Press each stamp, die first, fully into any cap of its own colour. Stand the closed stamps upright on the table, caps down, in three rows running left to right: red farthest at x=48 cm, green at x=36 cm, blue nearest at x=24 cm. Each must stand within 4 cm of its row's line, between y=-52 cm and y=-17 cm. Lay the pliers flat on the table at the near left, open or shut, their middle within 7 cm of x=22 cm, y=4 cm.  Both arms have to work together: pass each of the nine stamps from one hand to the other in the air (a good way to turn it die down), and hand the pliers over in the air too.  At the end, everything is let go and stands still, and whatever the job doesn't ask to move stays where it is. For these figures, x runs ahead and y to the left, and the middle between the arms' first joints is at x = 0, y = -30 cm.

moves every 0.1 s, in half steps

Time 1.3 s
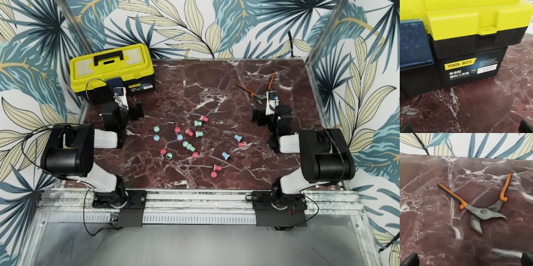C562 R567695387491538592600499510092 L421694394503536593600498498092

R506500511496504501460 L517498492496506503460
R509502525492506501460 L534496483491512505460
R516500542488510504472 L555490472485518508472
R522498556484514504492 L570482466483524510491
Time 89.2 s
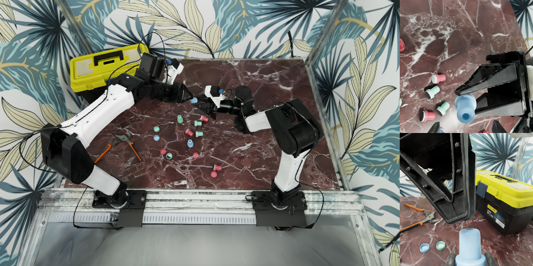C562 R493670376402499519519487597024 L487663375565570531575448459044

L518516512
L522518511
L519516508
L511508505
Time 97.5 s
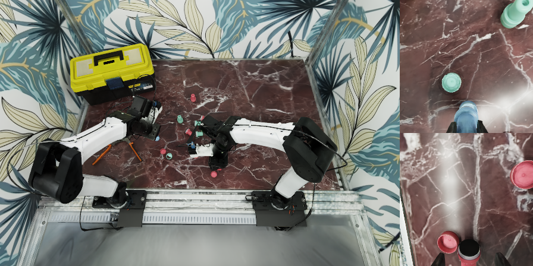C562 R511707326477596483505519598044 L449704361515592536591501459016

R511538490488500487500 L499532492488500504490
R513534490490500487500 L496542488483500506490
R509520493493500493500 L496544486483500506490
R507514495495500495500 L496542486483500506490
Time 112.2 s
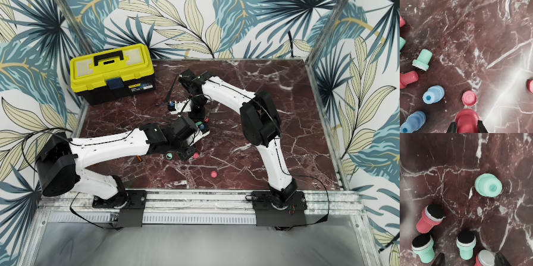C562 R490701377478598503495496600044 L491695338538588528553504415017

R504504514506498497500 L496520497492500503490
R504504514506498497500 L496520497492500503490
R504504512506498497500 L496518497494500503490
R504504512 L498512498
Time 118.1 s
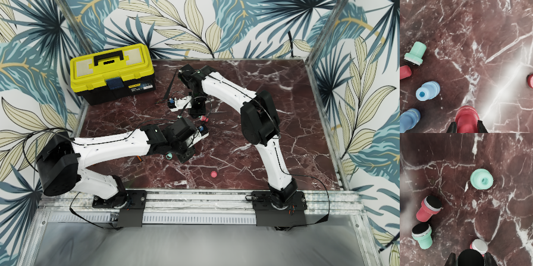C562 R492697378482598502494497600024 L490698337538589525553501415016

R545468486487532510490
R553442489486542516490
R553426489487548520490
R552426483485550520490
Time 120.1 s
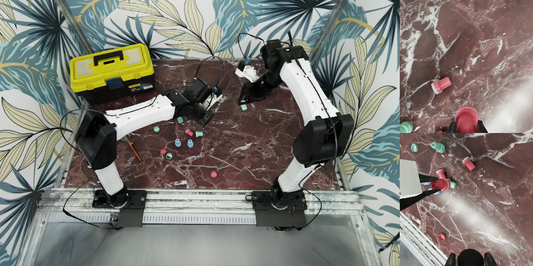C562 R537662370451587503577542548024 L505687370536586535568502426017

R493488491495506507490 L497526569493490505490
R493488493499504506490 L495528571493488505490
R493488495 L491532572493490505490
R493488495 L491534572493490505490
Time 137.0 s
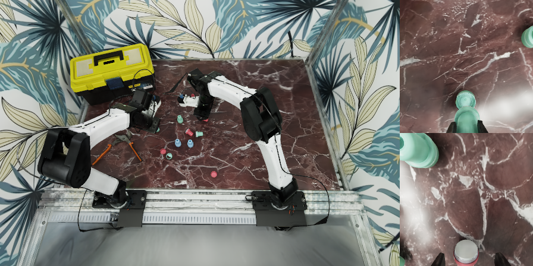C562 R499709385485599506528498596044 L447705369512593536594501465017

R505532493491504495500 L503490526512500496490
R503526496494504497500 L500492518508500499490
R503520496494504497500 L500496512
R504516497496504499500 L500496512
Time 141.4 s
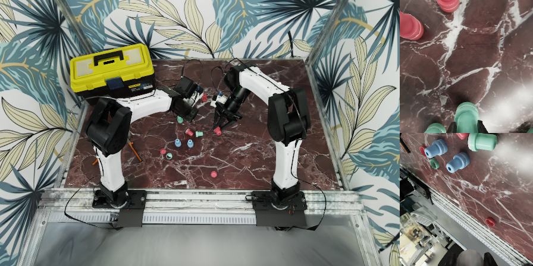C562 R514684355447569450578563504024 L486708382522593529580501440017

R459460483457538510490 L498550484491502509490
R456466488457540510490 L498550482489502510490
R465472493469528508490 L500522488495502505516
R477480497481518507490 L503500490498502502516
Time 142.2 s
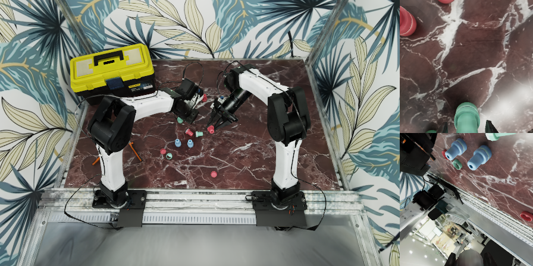C562 R509681354435556450573564476024 L486710383521594529580501440031

R497488494 L508422497515502490500
R497490496 L506404485521504491500
R497492496 L502402467522508495500
R498494498 L499418460520510499500
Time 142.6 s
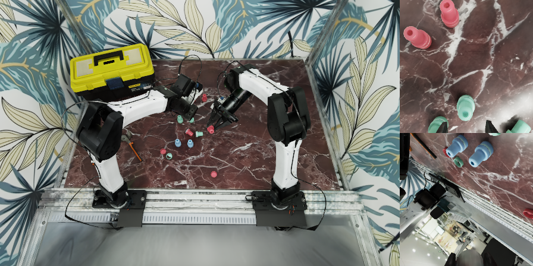C562 R508680353434555449573563474024 L487698382526589537579502438031

R498496500 L497426446528514500500
R498496500 L489436435536516501500
L491456449529512502500
L496446458536514499500
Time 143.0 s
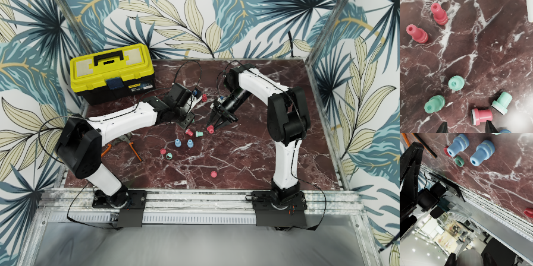C562 R508680353434555449573563474024 L486691372529584545573511433031

L501442464542514496500
L495444444548518498507
L496434440552520495506
R482498504490510503490 L497428446556518493500
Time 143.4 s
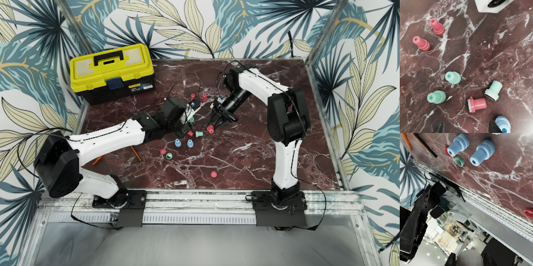C562 R508679353434555449573563474024 L484686362535574557565524428037

R464498505478522505490 L497428448556516493500
R447498511469530506490 L497432448554516493500
R439500512465532507490 L498434452552514493500
R451504513470528504490 L496446470540508495500
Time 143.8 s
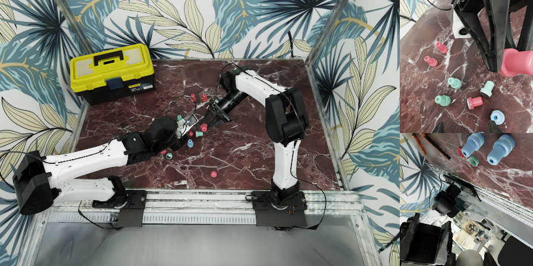C562 R501678354427547450567561458024 L484679352545558568558539428037

R455506514472526504490 L497450476536506495500
R460506516474524503490 L497456480533506493500
R460502517478522505490 L497460476529506494500
R464500515480518505490 L497460480527506494500
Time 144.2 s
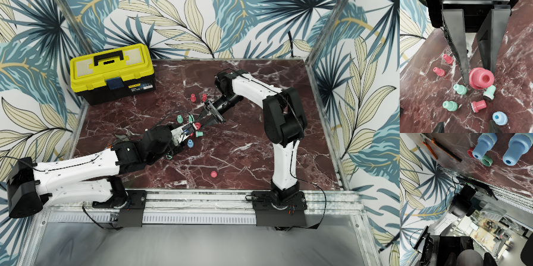C562 R495678355422541453562555444024 L483675348549548573554549431037

R472500514486514504490 L500462488521502493500
R479496511490512503490 L501470496517500494500
R485494508492510503490 L504478499513500494500
R487488506495508505490 L504480503511500494500
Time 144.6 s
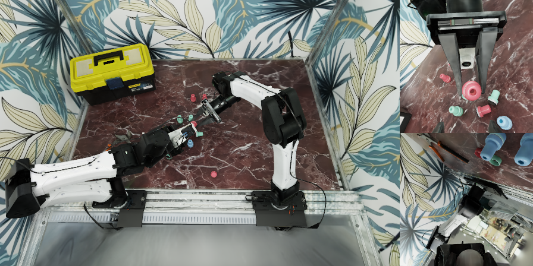C562 R492678357419538455559552438024 L484672347550543575553553434037

R489482506497506504490 L506480503509500495500
R488480504499506504490 L506480503507500495500
R492482503501504504490 L506484503505500495500
R494482503503504506490 L504486501505500495500
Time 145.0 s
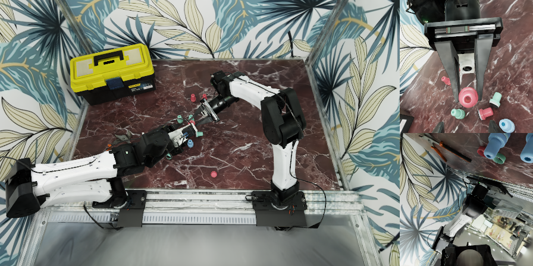C562 R491678357418536455558549434024 L484671348551542575552554434037

R498482500505502505490 L504484501505500495500
R498484500505502505490 L502484502503500494500
R500484500507502505490 L502486500503498494500
R500484500507500507490 L502488500503498494500
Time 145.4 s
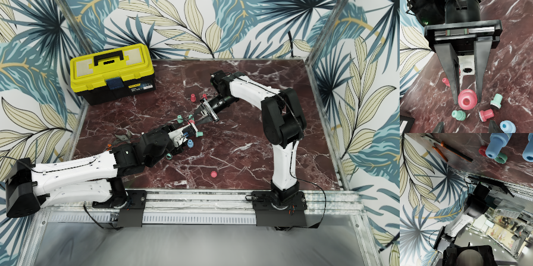C562 R491677358418536456557549434024 L485671348551541576553555435037

R500486500507500505490 L500488500
R500492500 L502492498
L500496498
hold
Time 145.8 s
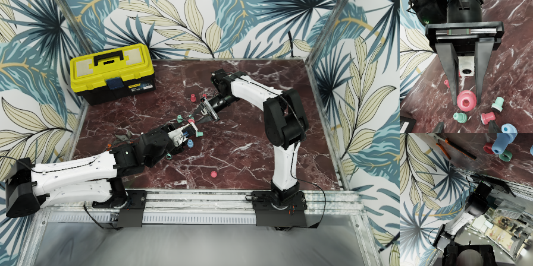C562 R491675358417535457556552435024 L485669348552539576554555436037

hold
hold
L500504498
L500504498
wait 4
L508506511
R500500500 L515510522
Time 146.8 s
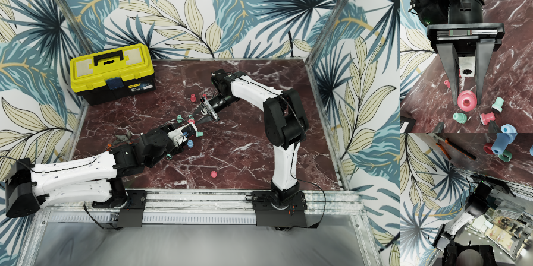C562 R491675358417535457556552435024 L485670348552538577554554436037

L523514533
L527514539
L525504533
L523492523504506497500
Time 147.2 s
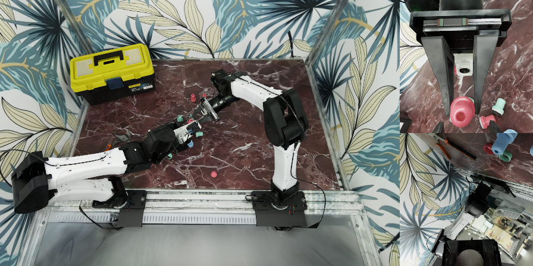C562 R491675358417535457556552435024 L487675352549541577554554436037

L520482515503506496500
L515480510503506496500
L513482510504504497500
L511482509
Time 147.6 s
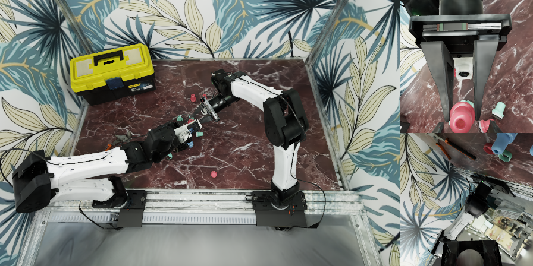C562 R491675358417535457556552435024 L488674353551540576554554435037

L511484509
L509486507
L507490505
L502496502
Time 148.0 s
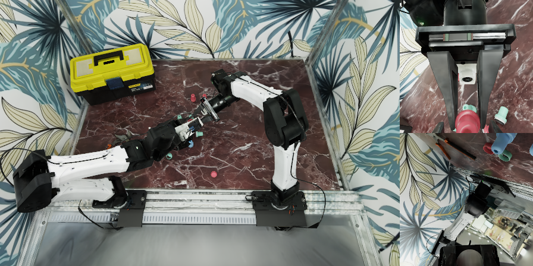C562 R491675357417535457556552435024 L489672354551539577554555436037

L502500500500502500462
L500500500500500500462
L500500500500500500484
L500500500500500500484
L500500500500500500484
R500500500500500500521
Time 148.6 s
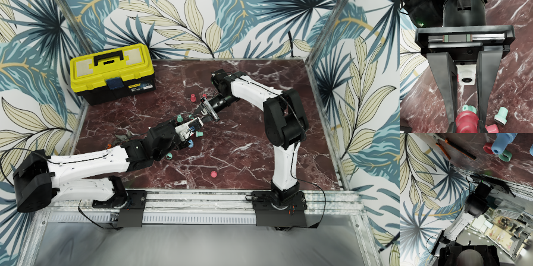C562 R491675357417535457556552435025 L489672354552539576554555436017

R500500500500500500521
R500500500500500500518
hold
R513498510 L493496493
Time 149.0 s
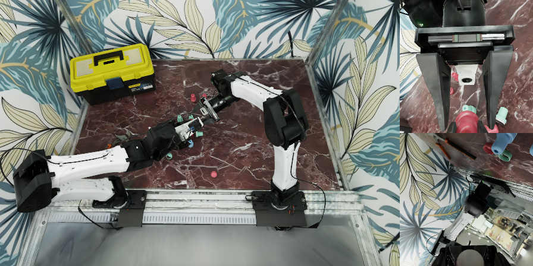C562 R491675357417535457556552435044 L490672354552539576554555436017

R527496521 L488494485
R546492526508496497500 L490494485
R558498528511492494500 L490498487
R560516512521482489500 L493506491
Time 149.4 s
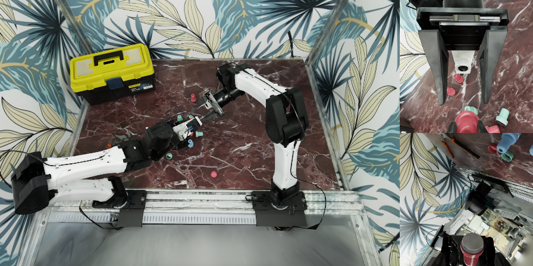C562 R496671361417537458556557440044 L489670354552537577555554436017

R554530495526474482500 L493510491
R547538486532468480500 L495510491
R540540484536466479500 L495508491
R535544489539466479500 L484514488492496501490
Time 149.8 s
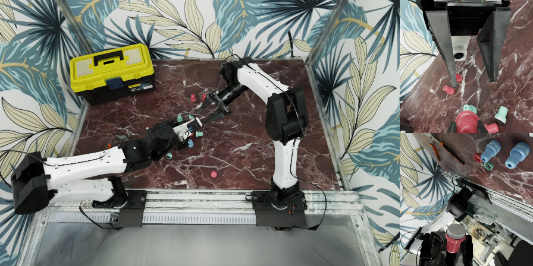C562 R502672361425549455566563458044 L489671353552538576554554435017

R529546490539466479500 L474520489486492500490
R521542493541464478500 L462528489478488499490
R516536496544464480500 L456538486474486500490
R512534500546464482500 L452544486470484500490
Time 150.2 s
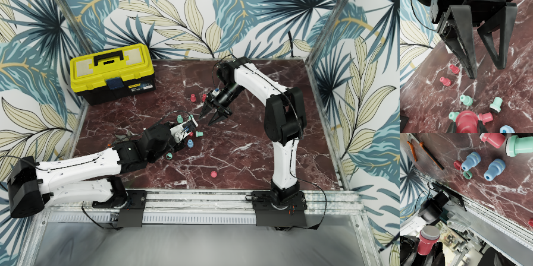C562 R503677359437563455576562482044 L485672350550543575557549434017

R510534503546466482500 L449548485468484500490
R505530509550466483500 L448550485466484501490
R502528514552468483500 L449552483466484499490
R498528518552468485500 L451552482466486499490
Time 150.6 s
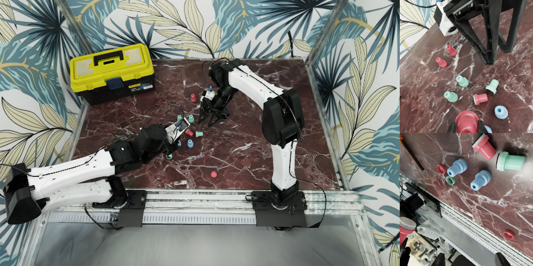C562 R502681358450576459581558508044 L478676349545552572563539432017

R495530521552468485500 L451552480464486499490
R491534525550468483500 L451556478464486499490
R489538526550468483500 L450556476464486499490
R484538528550468483500 L452556476464486499490
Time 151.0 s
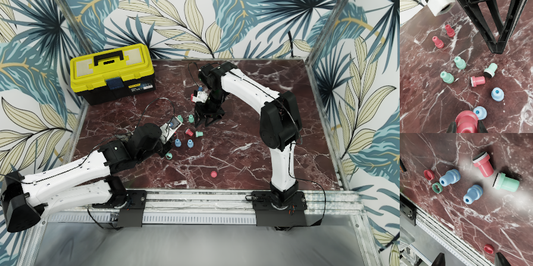C562 R499684358460587470581549534044 L471680347541561568569528433017

R482538533552470483500 L450556474462486499490
R477540537552470483500 L452558474462488501490
R475542540552470483500 L452556472462488501490
R470546544552470483500 L454556470464488499490
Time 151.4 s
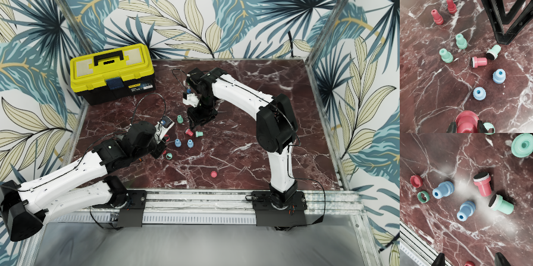C562 R493688360470594484575534556044 L464685345537570561574517435017

R466550547550472483500 L454556470464488499490
R464556547546474484500 L458556469466490499490
R466560547542478482500 L466552472468492500490
R472558544536482483500 L474548473472494500490
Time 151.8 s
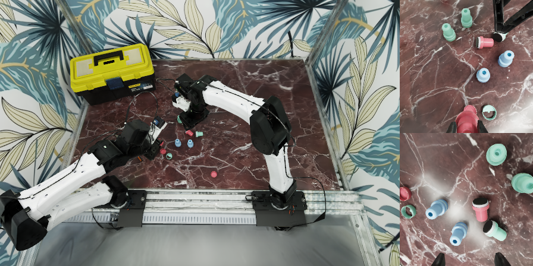C562 R487692362476597499567517572044 L458689343534577554578509438017

R483544539527488488500 L483538478478496499490
R486538534523492491500 L487536482482498500490
R488536532519494491500 L490534485486498500490
R488540528517494492500 L490534485488498500490
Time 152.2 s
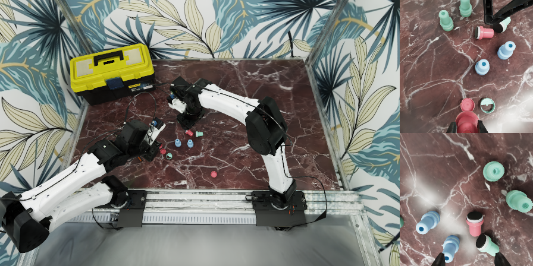C562 R485695365478597507563509577044 L456692341534579550579505439017

R489544522515494492500 L490532487490498501490
R489542522515496492500 L491528491490498499490
R489540522515496492500 L493526493492498499490
R491540521513496492500 L493524493492498499490
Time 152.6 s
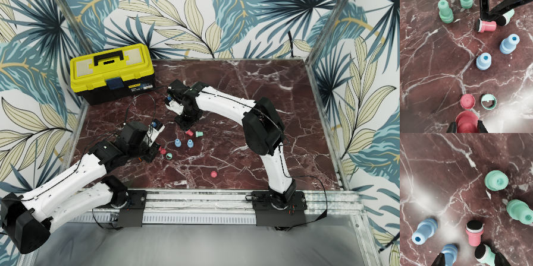C562 R483697366478597511561505579044 L455695340533581548579503439017

R494538519509498493500 L495522493494500499490
R498534516507500493500 L497516496
R500530514505502493500 L497514496
R502528514505502493500 L499512496
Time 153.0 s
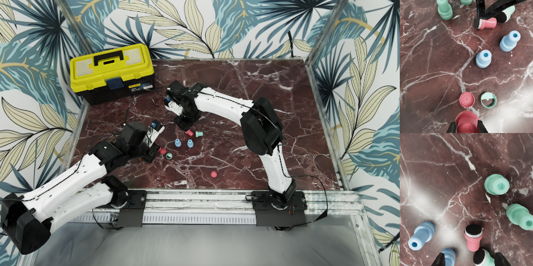C562 R482698366479597512560503580044 L455696340534581548580502439017

R502528514505502493500 L497512496
R500528512505502495500 L498510498
R499524510503502496500 L500506500
R501514506
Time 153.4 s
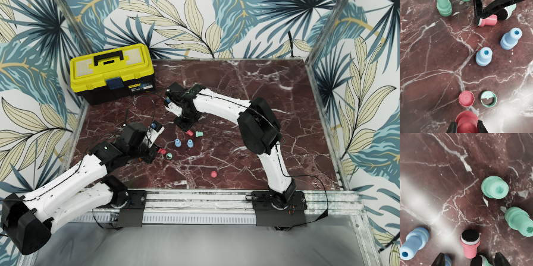C562 R482701368481597513560501580044 L455697340534582547580501440017

R501506504
hold
hold
hold
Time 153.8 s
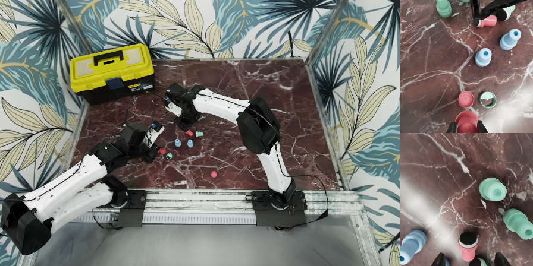C562 R482701368481597515560500580044 L455697340534581547580501440017

hold
L508516511506500497490
L513534524511500492490
L518538530515500490490
L521528536519500489490
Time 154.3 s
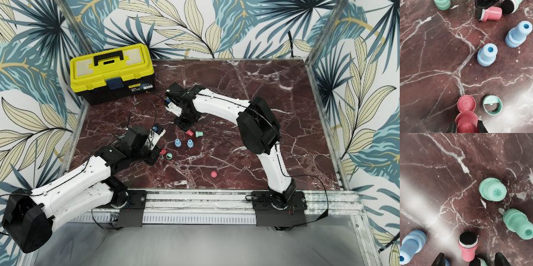C562 R482701368481597515560500580044 L456704341535581548580501440017

R502522498495498495500 L523500533519500489490
R504544497493498491500 L518486528517500490490
R505554495490498489500 L513478522513500492490
R505550495491500491500 L508484513507500495490
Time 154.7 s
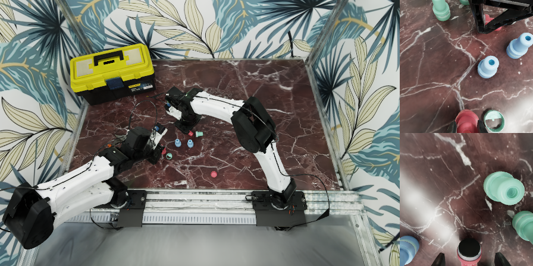C562 R483709367486599510560500580044 L458705344538577552580501440017

R504528497495500495500 L503492508
R502516500497500496500 L501494506
R500510502 L501494504
R500510502498500498500 L501496504
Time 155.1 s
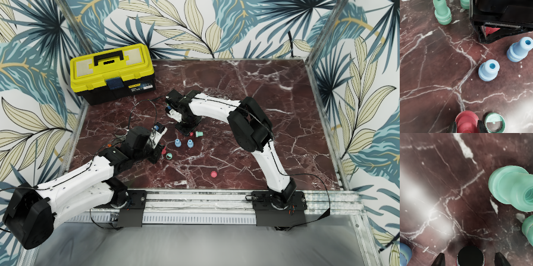C562 R483712367489599508560500580044 L458704344538576553580501440017

R500506502
hold
R499498504 L500508498496500503490
R499498504 L497518496493500505490
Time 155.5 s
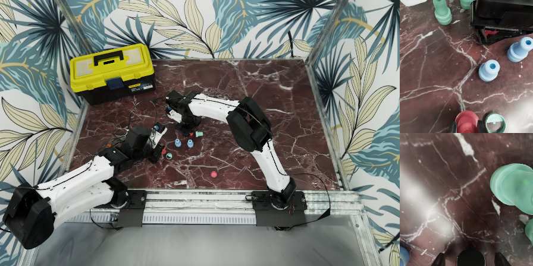C562 R484713367489599508560500580044 L458705344538576552580501440017

R499498504 L495530493489500510490
R499498504 L495534491487500510490
R499498504 L492534489487500510490
R499496504 L492532489487500510490
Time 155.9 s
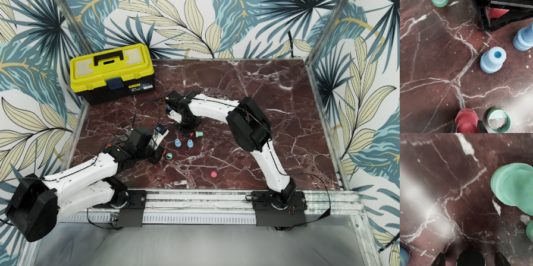C562 R484713366489599508560500580044 L457709343534581547580501440017

R499494504500500500460 L492530489487500510490
R499496504500500500460 L490530487487500510490
R502498502500500500477 L488528483487500510490
R504500499500500498477 L485526482487500510490
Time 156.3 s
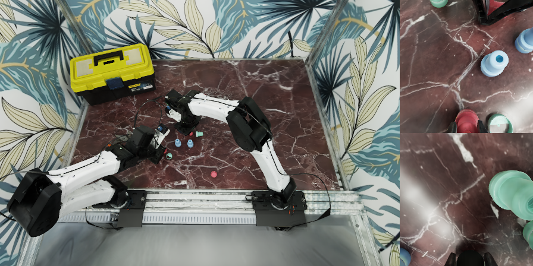C562 R483713367489599508560500580024 L458710344534581547580501440017

R502486502502500502477 L488508483495500505490
R500472502504500503490 L490490487500500500490
R497458504507500507490 L495474493507500495490
R493444507510500511490 L500462500513500490490
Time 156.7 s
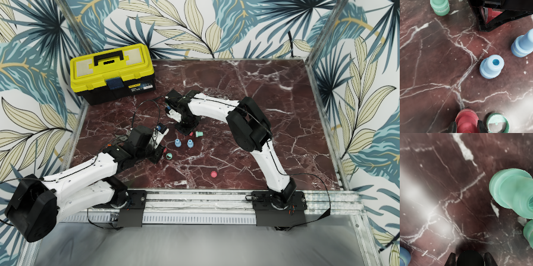C562 R483712367489599508560500580024 L458706345537578551580501440017

R493412507510500511490 L485446478500500500490
R493384507508500511490 L465434452483500512490
R493396507507500509490 L468448454482500515490
R496422503507500507490 L475476463483500512490
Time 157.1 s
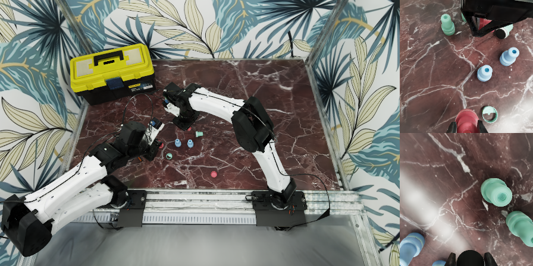C562 R481702369486598511560500580024 L457694343538576553580502440017

R505454495 L477520467482500513490
R507470495 L480528474483498512490
R502472498 L488516483489500508490
R500470500505500505490 L492510487493500505490
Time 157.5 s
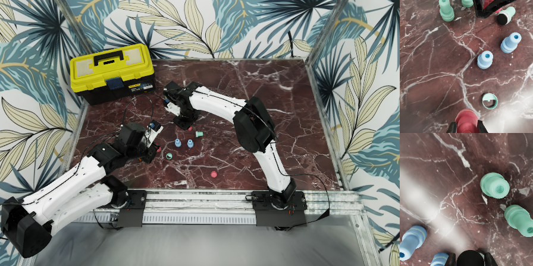C562 R482701368487599510560500580024 L454696340535580549580502440017

R498470500505500505490 L495506493
R498476500505500505490
R500490500
L500496502
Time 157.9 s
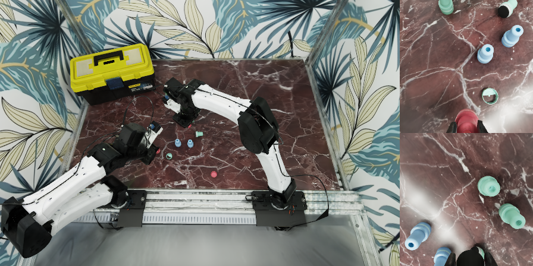C562 R482696368483598513560500580024 L454697339534582547580502440017

R502512498 L502496502
R500510498 L503496504
R498508500 L503496504
R496506501 L503496504
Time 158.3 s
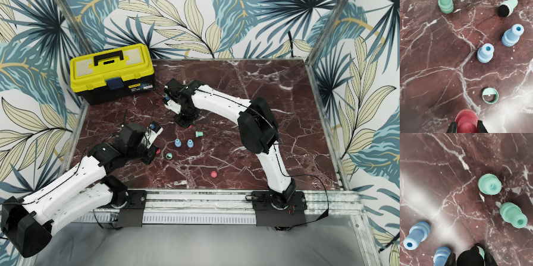C562 R482697368484598512560500580024 L454697339534582547580502440017

R498506500 L503494504
R498504500 L503494504
R498504500 L502494502
R500504500
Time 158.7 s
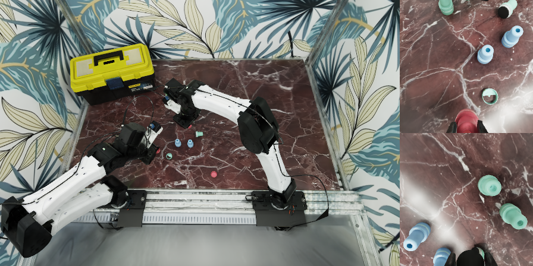C562 R482697368484598512560500580024 L454696339534582547580502440016

R500504500
R500504500
R518502496492506501490 L505480509
R535500491487514506490 L513460518500496500490
R555496489483520508490 L523446535500494500490
R561482490482526515490 L528448545498492502490
